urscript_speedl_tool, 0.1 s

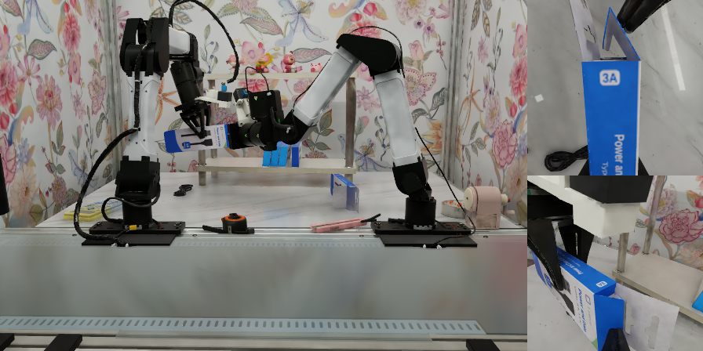R -79 142 1339, -49 9 87, 87 -7 49, 0. L -166 146 1383, 30 95 -11, -32 -1 -95, 21. Camera 333, 0 19 98, 100 1 0

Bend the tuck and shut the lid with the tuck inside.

speedl(in_tool([-0.016, -0.026, 0.057, 0.07, -0.09, -0.03]), a=5) # right
rq_move(255) # right
speedl(in_tool([0.000, 0.000, 0.000, 0.00, 0.00, 0.00]), a=5) # left
rq_move(200) # left
